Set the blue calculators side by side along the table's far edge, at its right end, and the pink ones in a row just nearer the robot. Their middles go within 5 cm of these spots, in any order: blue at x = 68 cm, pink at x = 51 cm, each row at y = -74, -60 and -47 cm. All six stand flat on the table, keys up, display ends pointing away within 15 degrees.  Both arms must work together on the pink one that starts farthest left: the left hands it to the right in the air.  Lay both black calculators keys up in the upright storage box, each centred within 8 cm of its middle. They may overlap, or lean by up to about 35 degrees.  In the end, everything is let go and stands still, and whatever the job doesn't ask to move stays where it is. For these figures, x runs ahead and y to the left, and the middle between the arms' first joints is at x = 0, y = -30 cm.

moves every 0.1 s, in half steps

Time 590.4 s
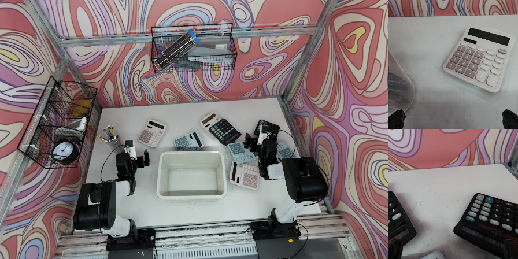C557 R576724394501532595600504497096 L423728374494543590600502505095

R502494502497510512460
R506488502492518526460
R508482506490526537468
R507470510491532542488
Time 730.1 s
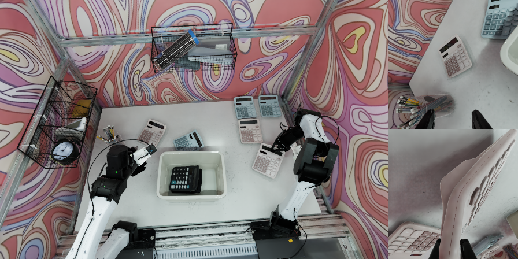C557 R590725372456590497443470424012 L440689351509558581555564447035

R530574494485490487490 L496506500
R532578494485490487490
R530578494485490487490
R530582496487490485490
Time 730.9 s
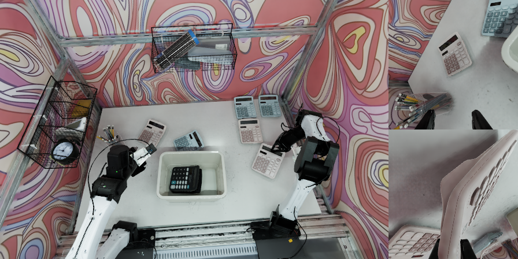C557 R591727372453588496443466425012 L440690351508559580556564447035

R536594500487488479490
R538592500489486477490
R536590500489486475529
R538590500489486475529
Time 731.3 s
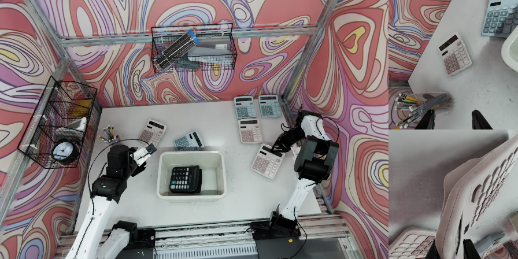C557 R593731374455589497443468425029 L440690351508559580556564447035

R532582496489486477523
R517546481485490487500
R509522479487494491500
R503508480490496497500
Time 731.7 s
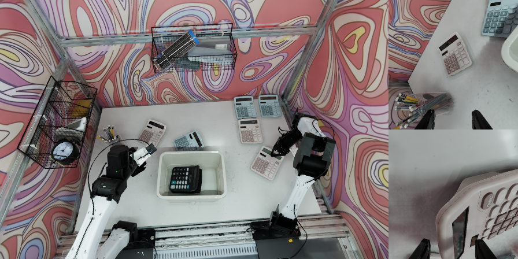C557 R596739374462592493444471423040 L440690351508559580556564447035

R499504484492498500500
R497500486492500502500
R495500488494502504500
R495500490494502504500
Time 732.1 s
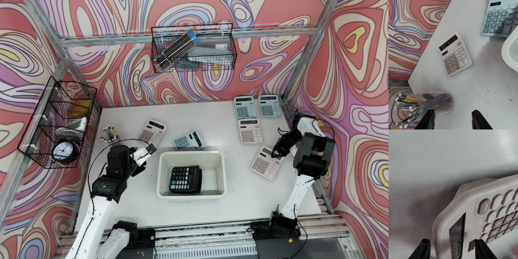C557 R596739373463592490444470423040 L440690351508559580556564447035

R496498496
R496498498
hold
R500498504
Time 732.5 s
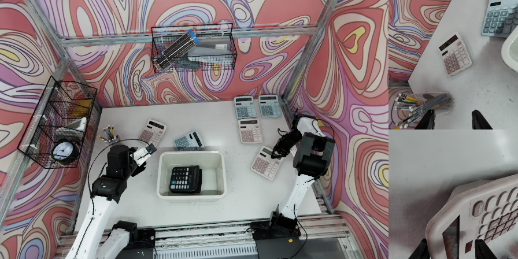C557 R596739372463592489444468423040 L440690351508559580556564447035

R500498504
R500498504
R500498504
R500498504
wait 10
R515478511
R531458520
R533450518506490492500
R526456502507480484500
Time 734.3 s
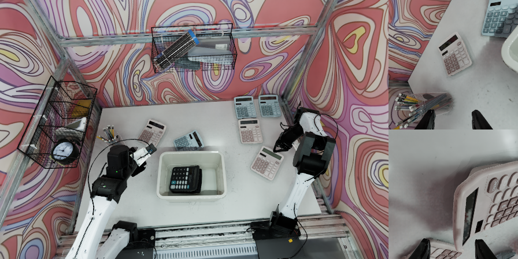C557 R598734378464593493444472422040 L440690351508559580556564447035

R511470479508470474500
R505472478512464467500
R495468478518458461500
R493470484523454457500
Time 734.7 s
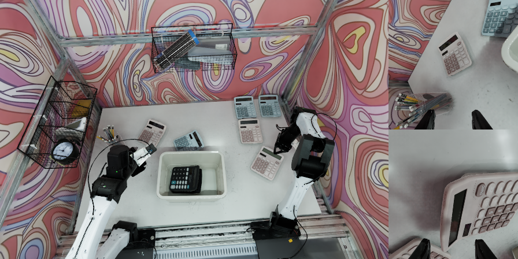C557 R596731374476597491455481413040 L440690351508559580556564447035

R497478486523454457500
R499484488523454455500
R499488488523454455515
R495488486523454455515
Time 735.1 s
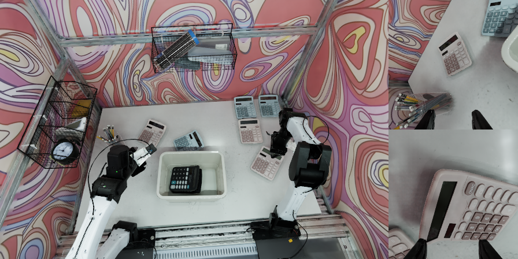C557 R591730370494600494474493404051 L440690351508559580556564447035

R493488486525454455508
R493488486525454455500
R493492484523454457500
R495492486523454457500
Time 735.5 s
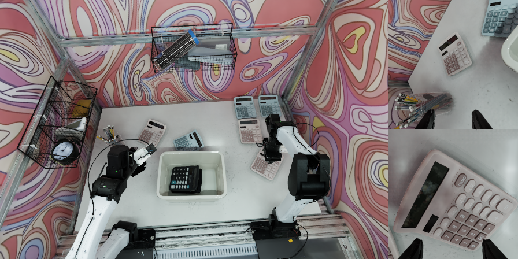C557 R586730364511599502497502400055 L440690351508559580556564447035

R493496484523454457500
R493498484523454457500
R493500482525454459500
R493500484525454459500
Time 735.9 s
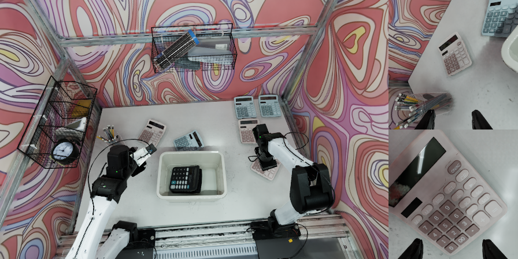C557 R580732357525596511522506403055 L440690351508559580556564447035

R495500484525454459500
R493500486527454460500
R495504486526456462500
R497504486526456462500
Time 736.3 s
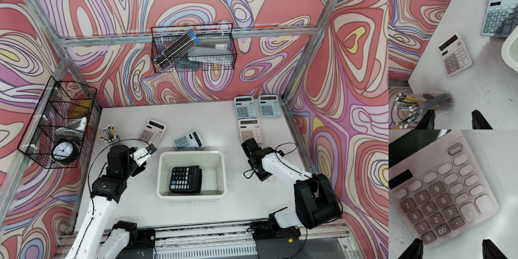C557 R576736350535591524547506412055 L440690351508559580556564447035

R499504488526456464500
R497504488528456464500
R497506490528456464500
R496506492530456466500
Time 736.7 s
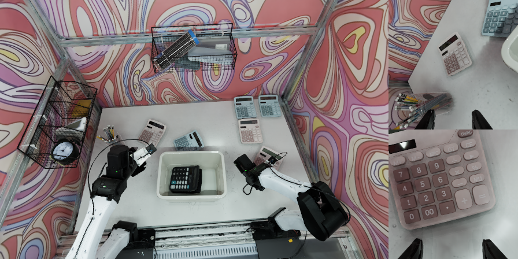C557 R574740343539583539568502427055 L440690351508559580556564447035

R498508496530458468500
R500506500530462470500
R500500508530472476500
R501500518525484485500
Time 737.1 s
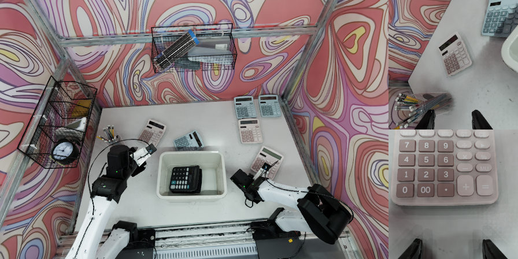C557 R573744339540576551582496442055 L440690351508559580556564447035

R503500522523494491500
R505502520518498495500
R507500516514498495500
R507500514514498495500
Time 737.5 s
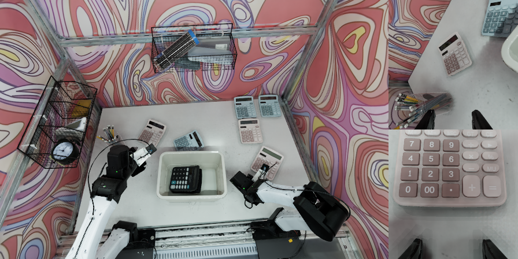C557 R572746340540574554582497443055 L440690351508559580556564447035

R507502514514498495500
R509508511512500495500
R510512507508500495500
R510510503506498494500
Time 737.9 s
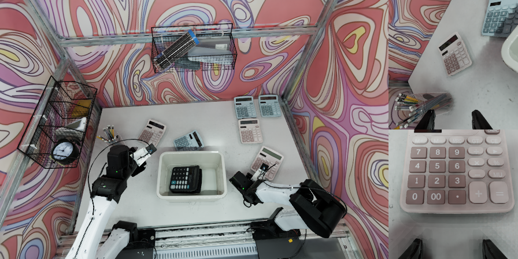C557 R572746343540571558582500443055 L440690351508559580556564447035

R510510497
R508510495
R508510493
R508510493
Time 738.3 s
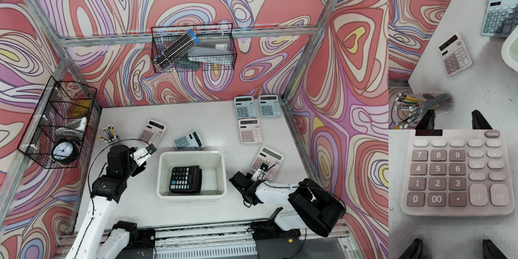C557 R572746343541569560582500443055 L440690351508559580556564447035

R508512493
R506510492
R507510490
R507510490
R507510490
R502500494498500502500
R498490498500500504500
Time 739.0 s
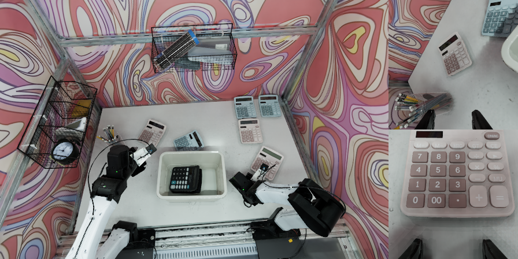C557 R572746343541568560583500444055 L440690351508559580556564447035

R500488506504496506500
R501486516508490506500
R509486523510488505500
R512486527510486501500
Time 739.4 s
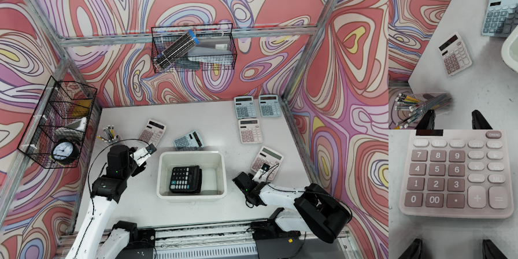C557 R574746343537570561585501447055 L440690351508559580556564447035

R512486535512488499500
R512486539512492497500
R512488539510498495500
R510490535508502495500
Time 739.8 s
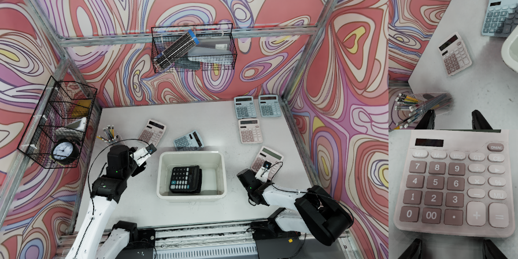C557 R576746347537568563586500449055 L440690351508559580556564447035

R508492537508508495500
R508492537508514495500
R512490541508520495500
R516490541510522495500
